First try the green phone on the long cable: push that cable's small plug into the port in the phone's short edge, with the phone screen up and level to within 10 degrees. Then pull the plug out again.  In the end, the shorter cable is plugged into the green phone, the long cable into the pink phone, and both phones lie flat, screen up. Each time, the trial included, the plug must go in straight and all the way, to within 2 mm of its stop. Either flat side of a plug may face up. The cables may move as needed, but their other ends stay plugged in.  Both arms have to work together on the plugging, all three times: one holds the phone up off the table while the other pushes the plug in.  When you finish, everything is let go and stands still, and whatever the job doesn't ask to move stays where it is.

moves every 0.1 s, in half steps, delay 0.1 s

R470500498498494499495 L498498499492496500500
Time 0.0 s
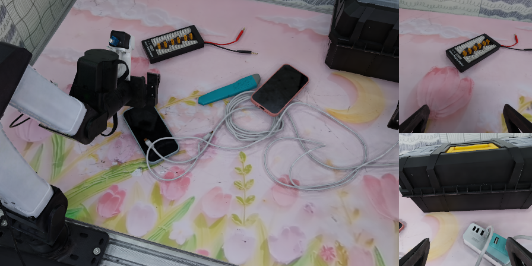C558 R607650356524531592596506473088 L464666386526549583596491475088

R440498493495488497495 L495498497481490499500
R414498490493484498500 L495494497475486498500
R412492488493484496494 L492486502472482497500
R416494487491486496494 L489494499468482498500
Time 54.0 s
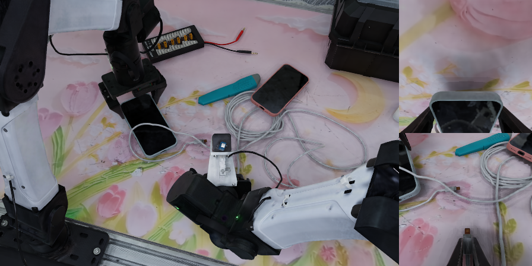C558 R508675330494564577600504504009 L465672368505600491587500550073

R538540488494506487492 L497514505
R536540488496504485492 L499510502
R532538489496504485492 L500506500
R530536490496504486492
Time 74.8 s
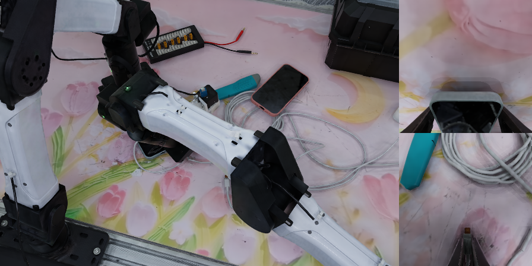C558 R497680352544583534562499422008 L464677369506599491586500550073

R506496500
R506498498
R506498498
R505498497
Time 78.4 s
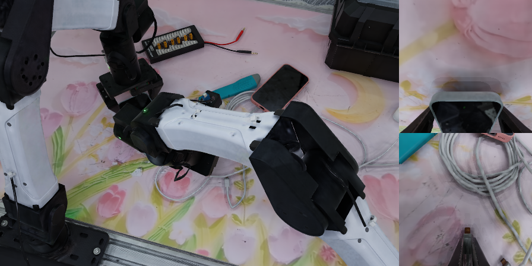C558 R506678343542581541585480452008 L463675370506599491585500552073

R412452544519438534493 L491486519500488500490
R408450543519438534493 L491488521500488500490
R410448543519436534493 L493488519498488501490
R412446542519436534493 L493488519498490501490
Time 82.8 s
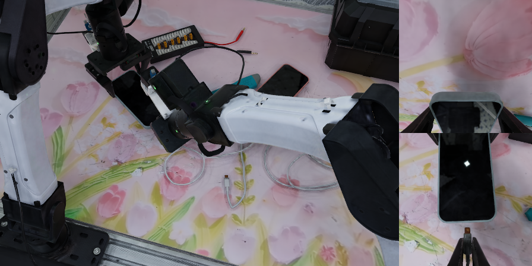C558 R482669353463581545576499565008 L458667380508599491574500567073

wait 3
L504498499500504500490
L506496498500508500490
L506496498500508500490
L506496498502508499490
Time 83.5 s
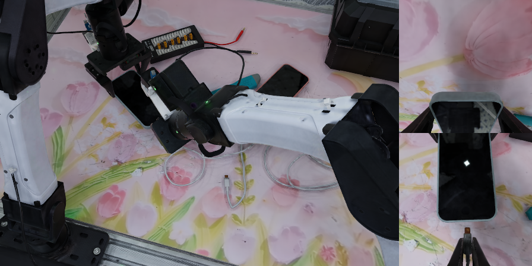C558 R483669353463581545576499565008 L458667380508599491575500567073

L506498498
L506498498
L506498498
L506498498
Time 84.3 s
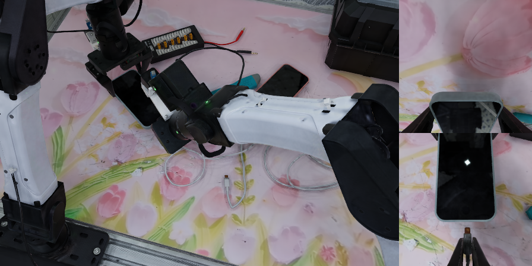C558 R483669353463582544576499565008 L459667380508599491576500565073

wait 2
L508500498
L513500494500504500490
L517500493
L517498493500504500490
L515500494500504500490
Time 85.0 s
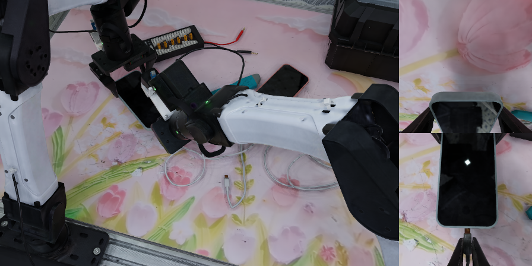C558 R483669353463582544576499565008 L461667379508599491578500563073

L515500494500504500490
R499496502 L513498494
R497496503 L509498495
R495494503 L507498496
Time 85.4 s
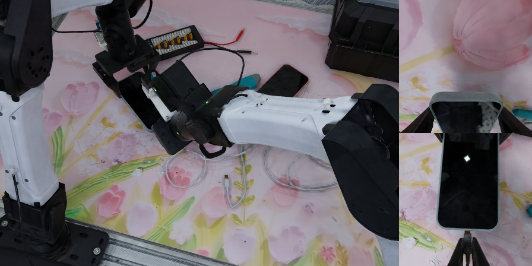C558 R483670352464583544576499565008 L462667379506599492579500561073

R495494505 L507498496
R495494505 L507498496
R495494505 L507498496
R495494503 L507498496
R495494503 L507498496
R495494503 L505498497
R495494505 L505498497
R495494505 L505498497
R495494505 L505498497
R495494503 L505498497
R495494503 L505498497
R495494505 L503498497
R495494503 L503500497
R495494503 L503500497
R497494503 L503500497
R497494503 L503500497
R497494503 L503500497
R497496503 L503498497
R497494503 L503500497
R497494503 L503500497
R497496503 L503500497
R497496503 L503500497
R497496503 L503500497
R487482520505502509493 L500500492497500495490
R478470535508502514493 L496502486491498490490
R477466537510504516493 L500502484491500490490
R473462538513504517493 L503502481491500488490
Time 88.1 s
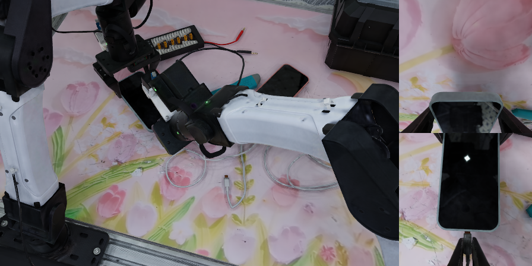C558 R483669353464582544576499565008 L462667379507599491579500562073

R466452542516504521493 L516502473488504487490
R458438551521504523493 L524500465485506483490
R451428559524506529493 L528500459483508482490
R449420563527506530493 L531500454480508480490
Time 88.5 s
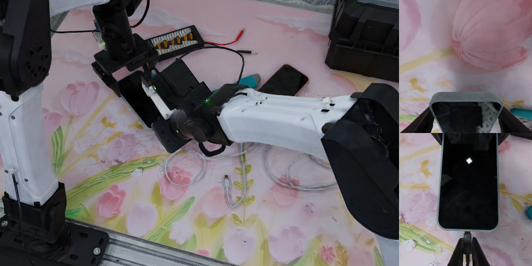C558 R483669353464582544576499564008 L462667380509599492579498562073

R447412566530506533493 L536500447476508480490
R447412566530506533493 L535500445476506480490
R447410564530504533493 L533500446474506480490
R443406567532504535493 L536500443474506480490
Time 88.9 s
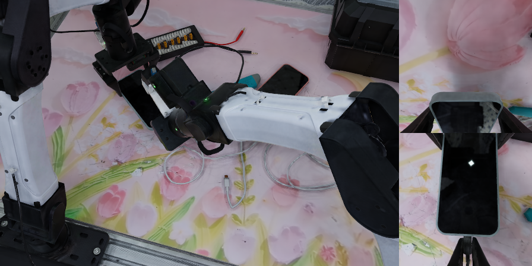C558 R483669355464582545577499563008 L463667380510599492580496560073

R440402570533504537493 L538500440472506479490
R439398572535504536493 L541500435471506477490
R435392575537504538493 L542500433469506477490
R437392575537504538493 L542500431469506477490
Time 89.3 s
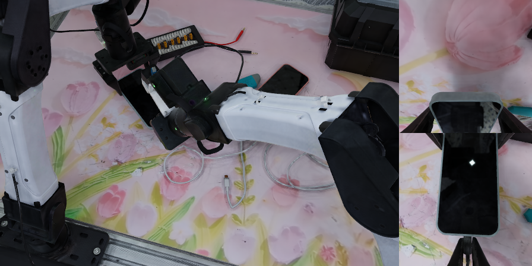C558 R482669355464581546578499563008 L463667380511599493580495560073

R435390575538504540493 L545500428467506476490
R435388573536504540493 L542500427467506476490
R435388573536504540493 L542500427467506476490
R436388571536504540493 L544500426465504476490
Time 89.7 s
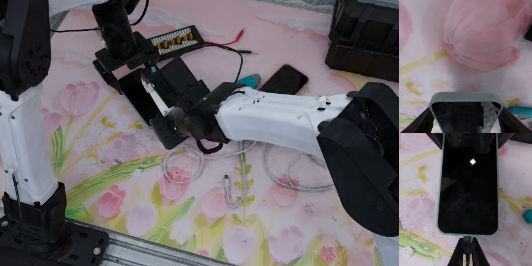C558 R482669356464581546578499562008 L463667381511599494581495559073

R436388571538504540493 L544500424465504476490
R436388571538502540493 L544500424465504476490
R436388571538502540493 L544500424465504476490
R436388571536502540493 L544500424465504476490
R436388571536502540493 L544500424465504476490
R436388571538502540493 L544500424465504478490
R436388571538502540493 L544500424465504478490
R438388570538502540493 L544500424465504476490
R436388571538502540493 L544500424465504476490
R436388571536502540493 L544500424465504478490
R436388571536502540493 L544500424465504478490
R436388571536502540493 L543500422465504478490
R436388571538502540493 L543500422465504478490
R436388569538502540493 L543500422465504478490
R436388571538502540493 L543500422465504478490
R436388571538502540493 L543500422465504478490
R436388571536502540493 L543500422465504478490
R436388571536502540493 L543500422465504478490
R500500500500500500493 L500500500500500500490
hold
R500498500 L501500498
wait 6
R502498499
R503498497
R503498497501500502523
R503498497501500502523
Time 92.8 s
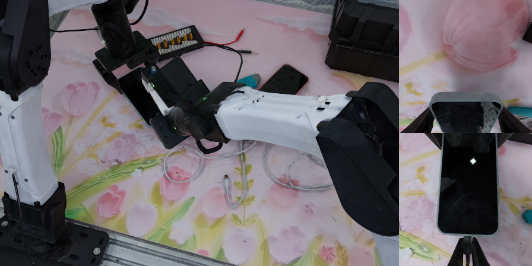C558 R482669356465581547578499562010 L463667381512599494580494559073

R503498495500500500518
R509500495 L495502495
R509500495 L495502495
R509500495 L495502495
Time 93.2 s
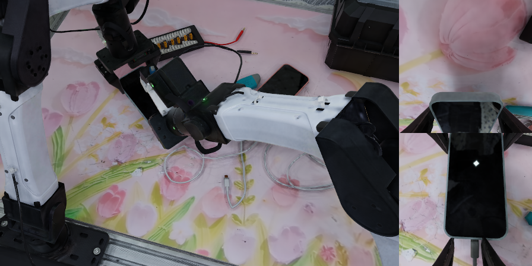C558 R481669356463580546578500563030 L464667382513599495580493560073

R516480490 L495502495
R522460482 L495502495
R529442478 L492512494495502503490
R533428477 L488524495493500506490
R553430490495514497510 L482534501494498510490
R580458497487526489510 L475546513499494513490
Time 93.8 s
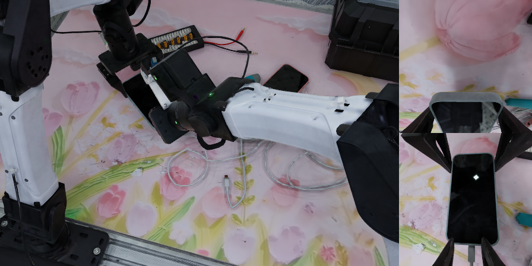C558 R482659356459577550578501563032 L466666378516598489580493559073

R603492507477538483518 L469554517500492516490
R621510517472546479513 L467556517500492516490
R606514509474538480507 L467550523504492515490
R605508505474538480512 L468540527506494515490
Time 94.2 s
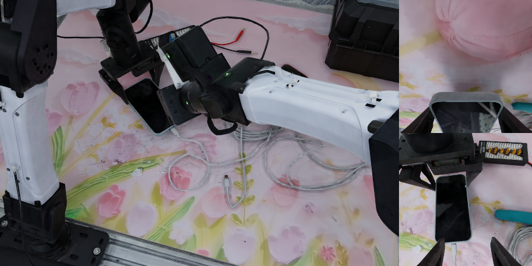C558 R492652362467578554588504548052 L466671376515597484580498560073

R607508505472540481512 L470532529510494514490
R593508498474534482507 L470528529510494514490
R599510498473538483513 L470526529510494514490
R610520500470542479512 L470526529510496514490
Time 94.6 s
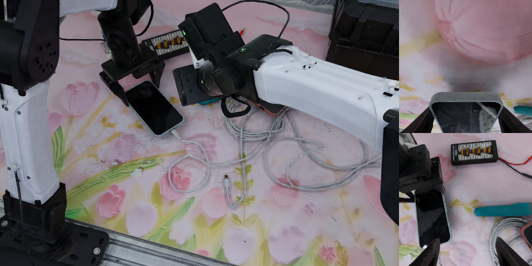C558 R499649367475579555594505535067 L466671376515597483579498561073

R597524493470536479506 L472524526510496514490
R603534497470540479512 L474518519507498512490
R610554493463542477512 L479510514506498509490
R595562485463534477507 L488504509503500505490
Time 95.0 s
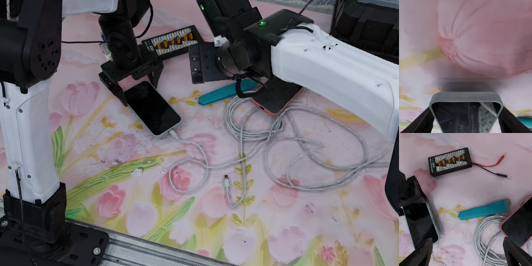C558 R509644373484581557598507518084 L464674379512598486579499562073

R590564480462538481500 L495500503
R586560475462542483500
R587560479461550486500
R589562478461552488500
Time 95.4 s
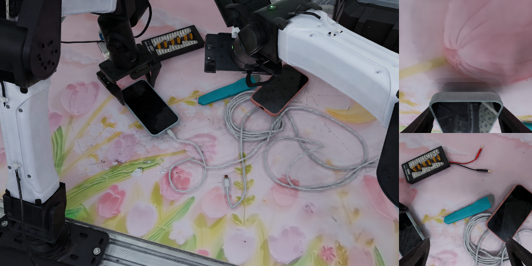C558 R518647378494585552600509497087 L463675380510599488578500562073

R592568473460554488500
R597572470458556489500
R593572469458556489500
R591572467458556489500
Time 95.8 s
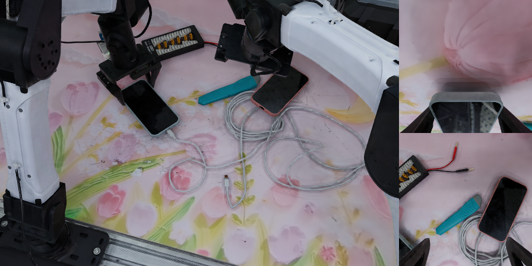C558 R527651382502589546595512472087 L463675380510599488578500562073

R587570462458552489500
R582566457460546488500
R574560451461540488500
R558550447465528487500
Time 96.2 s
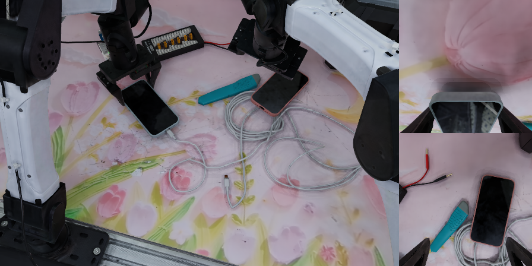C558 R534656384508592538586513450087 L463675379510599487578500562073

R553546449465524487500
R551544449465522487500
R551546451465520487500
R554548448465520485500
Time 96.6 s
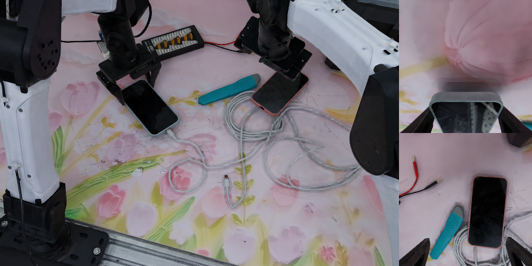C558 R536657385510593536581513443087 L463675379510599487578500562073

R554550446463520485500
R551548449463520487500
R546544446465516487500
R542540441467510486500
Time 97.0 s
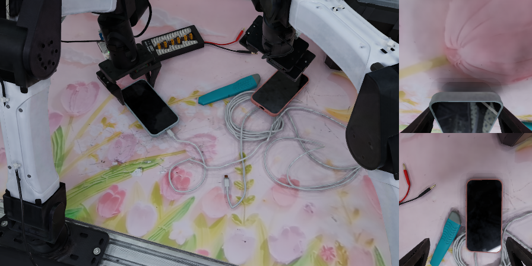C558 R539659386512594533576512436087 L463675379510599487578500562073

R535538439467506486500
R533536439467504486500
R533536439467504486500
R532536440469504485500
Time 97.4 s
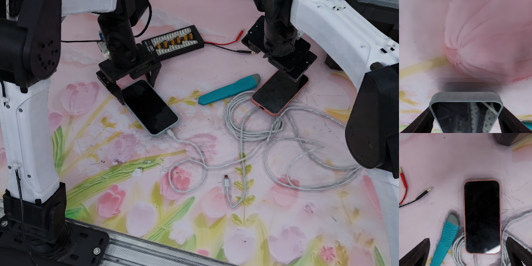C558 R540659386513594531575512435087 L463675379510599487578500562073

R531534444472504487500
R526528452474502486500
R524524456476502488500
R520516466483500490500
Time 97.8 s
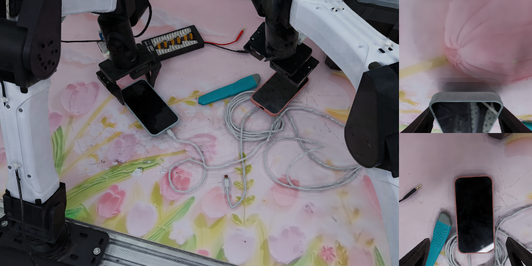C558 R542663382516596523574504433087 L463675379510599487578500562073

R513500478490500494500
R507490488
R504488493
R501488498
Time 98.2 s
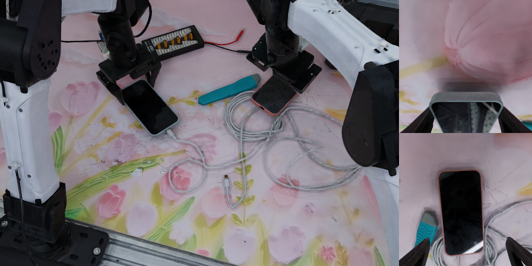C558 R544665379519597518574498433087 L463675379510599487578500562073

R500488500
R499488502
R499488502
R499488502
R499490502
R499490502
R499492502
